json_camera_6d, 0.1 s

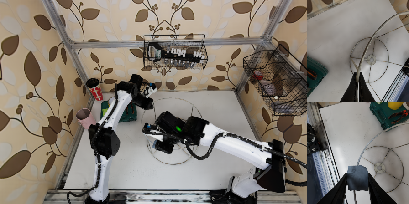R 25 191 703, -44 43 79, 34 -73 59, 44. L -13 29 879, 54 39 74, 70 29 -66, 4. Camera 879, -4 -66 -75
{"right": {"position": [0.025, 0.191, 0.703], "rotation": [-0.829, -0.529, -0.178, 0.343, -0.734, 0.586], "gripper": 0.044}, "left": {"position": [-0.013, 0.029, 0.879], "rotation": [0.473, -0.873, 0.116, 0.695, 0.289, -0.658], "gripper": 0.004}}

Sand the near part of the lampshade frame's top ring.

{"right": {"position": [0.036, 0.204, 0.704], "rotation": [-0.859, -0.497, -0.121, 0.333, -0.722, 0.606], "gripper": 0.000}, "left": {"position": [-0.013, 0.031, 0.881], "rotation": [0.475, -0.871, 0.128, 0.703, 0.288, -0.650], "gripper": 0.000}}
